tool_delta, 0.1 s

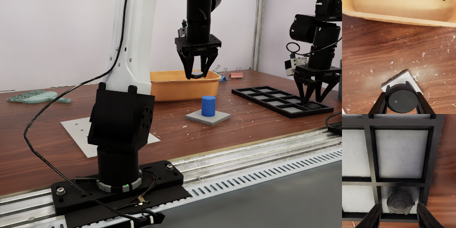R 389 234 836, -4 100 6, 93 1 38, 47. L 66 156 814, 0 97 26, 96 -8 29, 38. Camera 266, 0 32 95, 100 0 0

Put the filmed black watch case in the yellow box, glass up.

R497500504500500500498 L531498509499502507494
